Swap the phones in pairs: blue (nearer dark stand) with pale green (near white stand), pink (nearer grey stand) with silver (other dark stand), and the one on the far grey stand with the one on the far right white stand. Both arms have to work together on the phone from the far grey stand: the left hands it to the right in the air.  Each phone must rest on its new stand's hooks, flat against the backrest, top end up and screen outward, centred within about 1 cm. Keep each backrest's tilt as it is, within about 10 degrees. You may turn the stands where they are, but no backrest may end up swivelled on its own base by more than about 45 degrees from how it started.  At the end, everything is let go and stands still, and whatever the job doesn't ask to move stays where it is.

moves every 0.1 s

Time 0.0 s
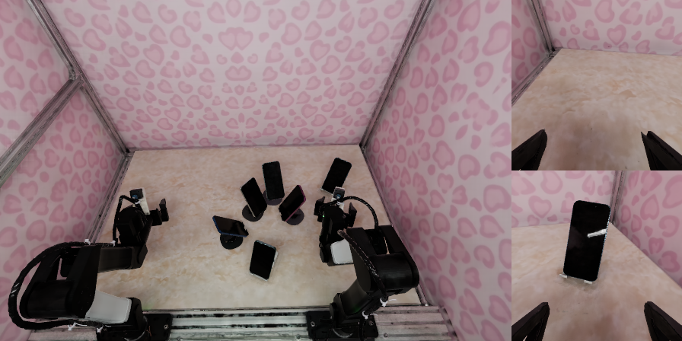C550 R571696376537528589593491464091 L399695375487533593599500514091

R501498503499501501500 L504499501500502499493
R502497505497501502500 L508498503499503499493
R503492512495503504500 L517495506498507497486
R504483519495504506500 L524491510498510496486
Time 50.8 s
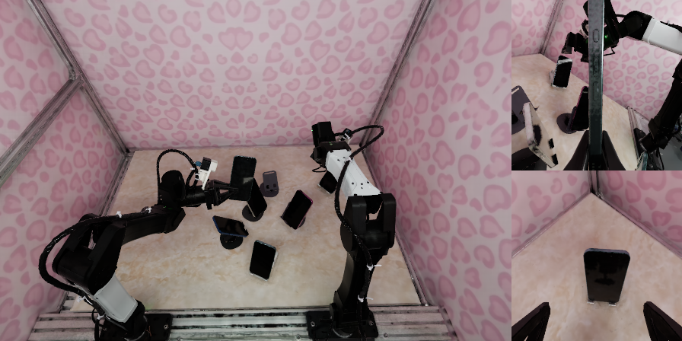C550 R570676406544573552572506431090 L482662365598502519517448416008

R512513505497505497500
R512514505496505498500
R511514505496505498500
R511514504496505498500
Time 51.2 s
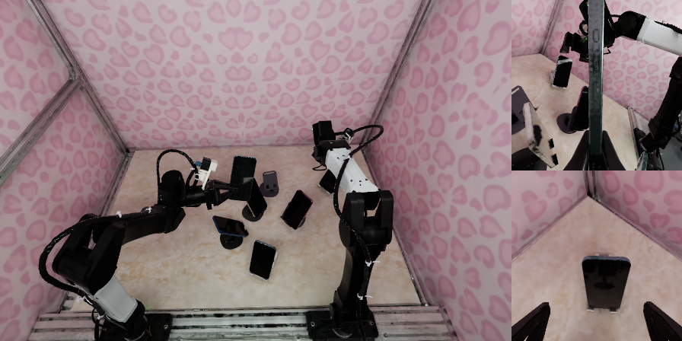C550 R572677409546573551570506428090 L482662365598502519517448416008

R510514501496504498500
R508514499495503498500
R507512498496503498500
R506511498496502498500
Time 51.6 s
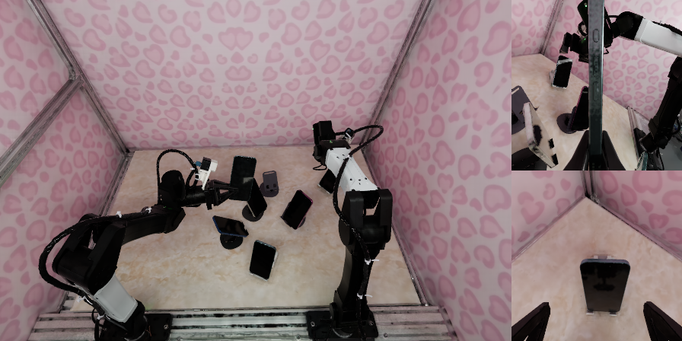C550 R573677409547572550569505428090 L482662365598502519517448416008

R506511498496502498500
R505511498496502498500
R505511498496502499500
R503508498497501499500
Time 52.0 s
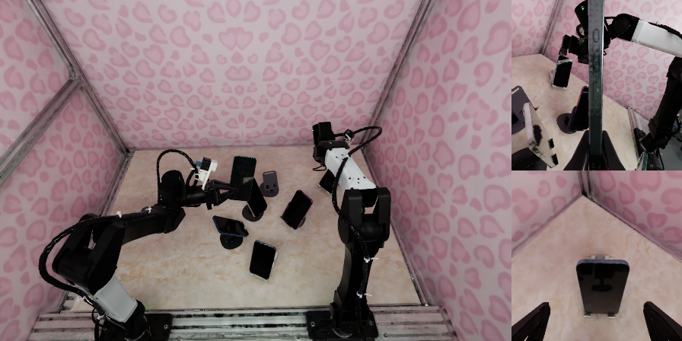C550 R574680409549573548568503427090 L482662365598502519517448416008

R502503498
R501499498
R500499498
hold
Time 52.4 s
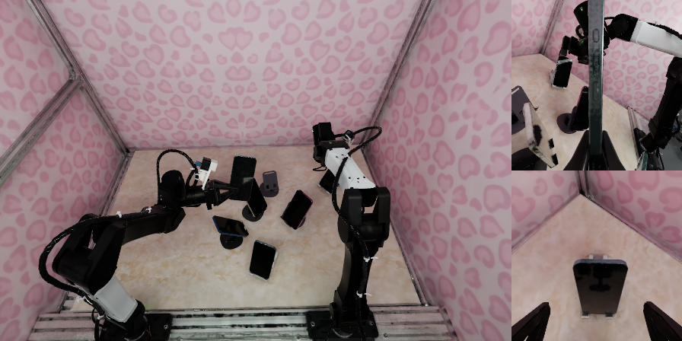C550 R575680409550573547567502426090 L482662365598502519517448416008

hold
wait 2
R503503503
R506507507501501501500
R510513512502502502500
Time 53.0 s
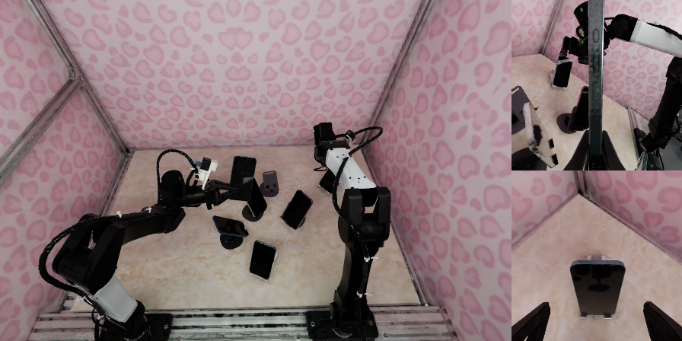C550 R576681409550573546567501425090 L482662365598502519517448416008

R512518518503502503500
R507516517503501503500
R504515517503499503500
R501512516503498504500
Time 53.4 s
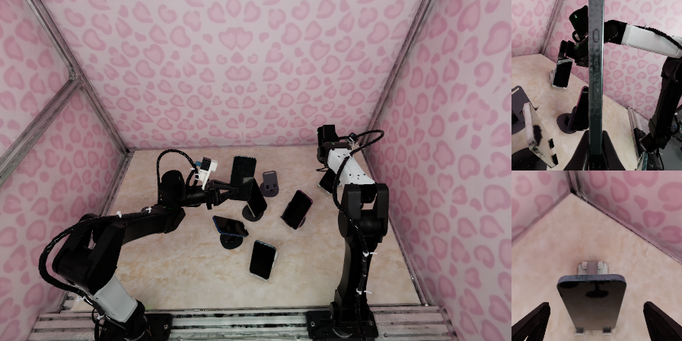C550 R580686411552574544564501423090 L482662365598502519517448416008

R500509516504497504500
R501510514503497503500
R500511513502497503500
R499512512501496502500
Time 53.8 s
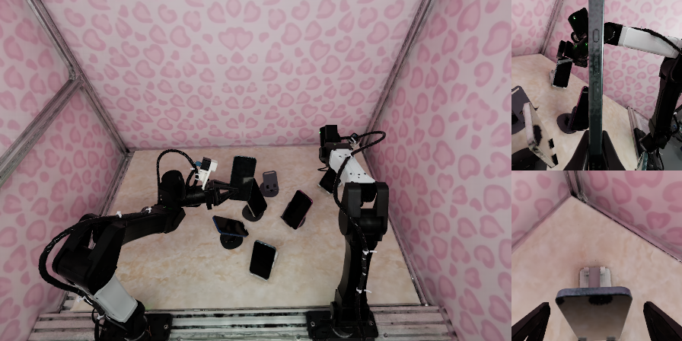C550 R582688414551573545563503423090 L482662365598502519517448416008

R497511510500496502500
R499508509500496501500
R501506507500497500500
R503506507500497499500
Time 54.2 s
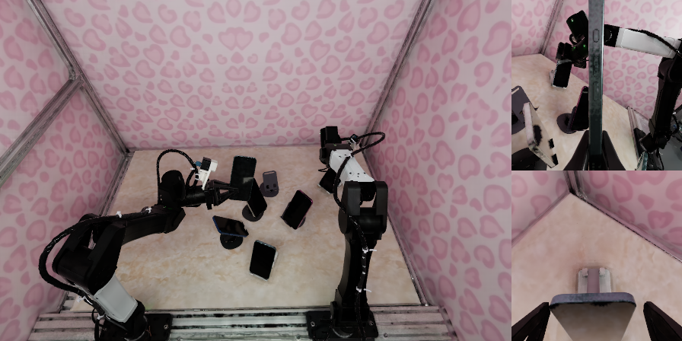C550 R583690414551573544564502423090 L482662365598502519517448416008

R502506507499497499500
R501505507500497500500
R499504506
R498503506
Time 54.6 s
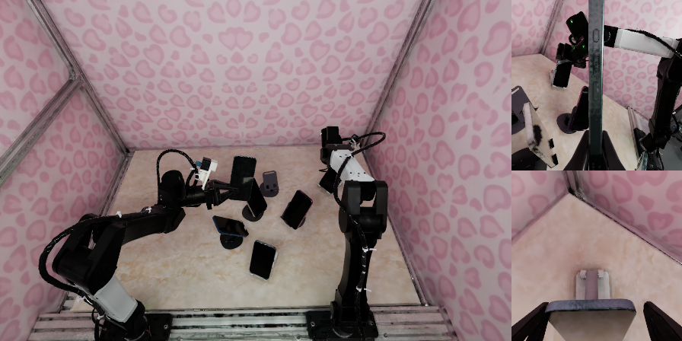C550 R584691415552574544564501423090 L482662365598502519517448416008

R498503506
R498503505
R498503505
R497503503
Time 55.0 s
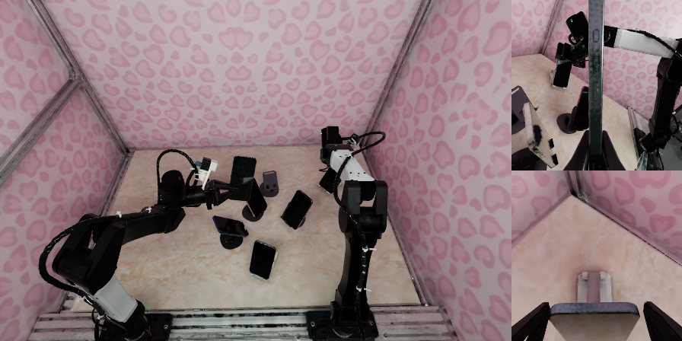C550 R584691416551573545565502424090 L482662365598502519517448416008

R498503502
R498503501
R499502500
hold
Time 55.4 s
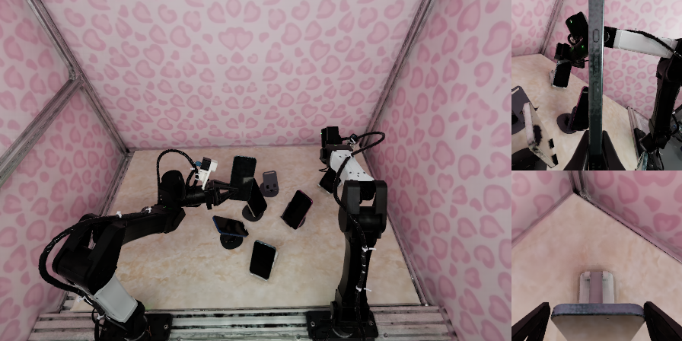C550 R584691416550573546566502425090 L482662365598502519517448416008

hold
hold
R500500499499500500493
R500500499499500500493
R500500499499500500486
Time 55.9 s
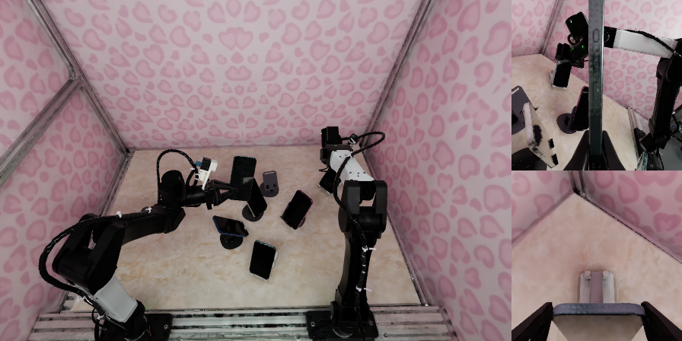C550 R584692416550573546566502425082 L482662365598502519517448416008

R500500499499500500486
R500500499499500500486
R500500499500500500486
R499500500500500500486
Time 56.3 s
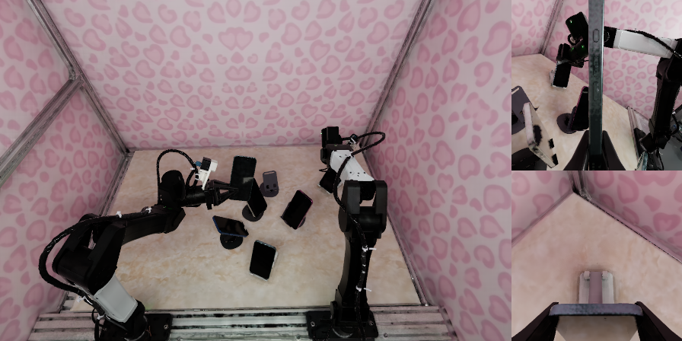C550 R584692416550574546566502425072 L482662365598502519517448416008

R499500500500500500493
R500500500500500500493
R500496500499500499493
R500491501499501498490
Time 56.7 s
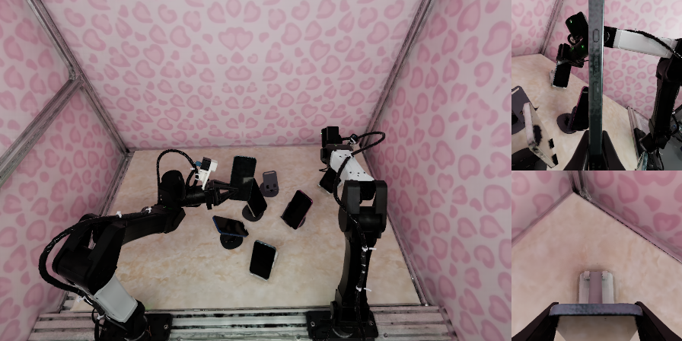C550 R584692416550574545566502425072 L482662365598502519517448416008

R498478500500500496490
R496465500502500495490
R497456499505501494490
R496450499507501494490
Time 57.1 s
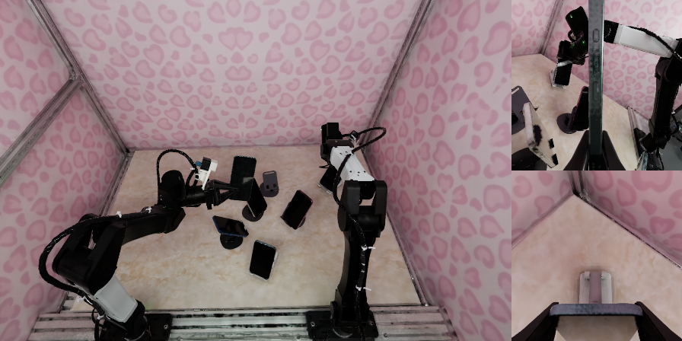C550 R583688416551574544566500425072 L482662365598502519517448416008

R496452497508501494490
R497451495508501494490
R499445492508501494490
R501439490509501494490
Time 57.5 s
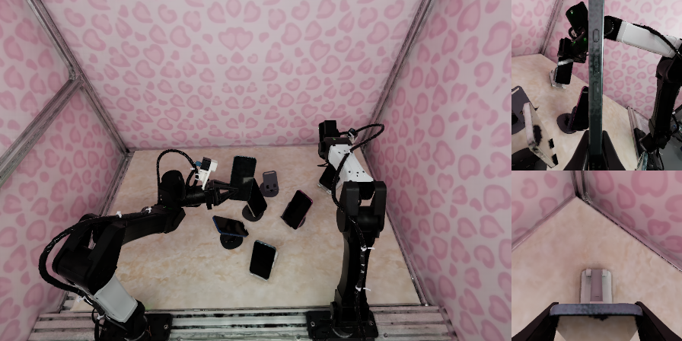C550 R582684415552574544567498426072 L482662365598502519517448416008

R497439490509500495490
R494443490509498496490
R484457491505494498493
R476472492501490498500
